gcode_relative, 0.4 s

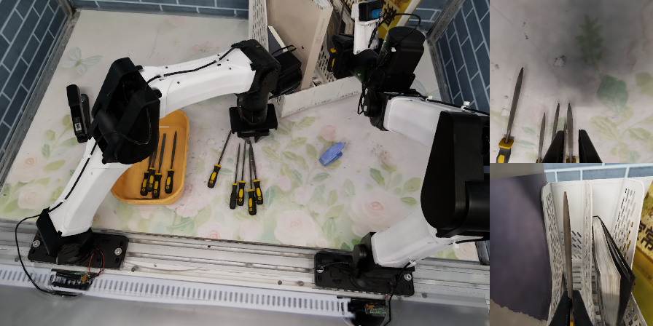R 469 -225 200, 88 42 -21, 43 -90 -2, 4. L 293 -50 40, -5 0 -100, 20 -98 -1, 16. Camera -96 -63 710, 43 3 -90, 9 -100 0

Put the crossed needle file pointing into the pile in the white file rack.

T1 G91 G1 X-0.9 Y-2.5 Z-25.8 A-2.7 B5.6 C-1.5 S0.0
T2 G91 G1 X-0.3 Y-0.2 Z-7.7 A0.0 B0.0 C0.0 S16.6
